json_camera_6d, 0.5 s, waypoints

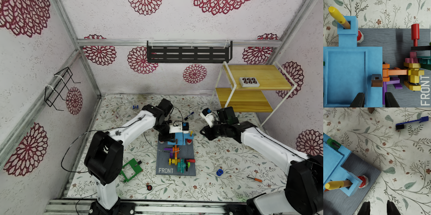R 224 128 802, -42 18 89, 84 -30 46, 23. L 58 158 772, 48 59 65, -5 76 -65, 23. Camera 833, -1 -65 -76
{"right": {"position": [0.224, 0.128, 0.802], "rotation": [-0.348, -0.937, 0.028, 0.836, -0.297, 0.461], "gripper": 0.023}, "left": {"position": [0.058, 0.158, 0.772], "rotation": [0.877, -0.279, -0.391, -0.050, 0.757, -0.651], "gripper": 0.023}}

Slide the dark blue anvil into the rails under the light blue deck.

{"right": {"position": [0.216, 0.083, 0.837], "rotation": [0.055, -0.987, 0.150, 0.957, 0.095, 0.275], "gripper": 0.022}, "left": {"position": [0.057, 0.154, 0.762], "rotation": [0.864, -0.287, -0.413, -0.050, 0.768, -0.638], "gripper": 0.022}}
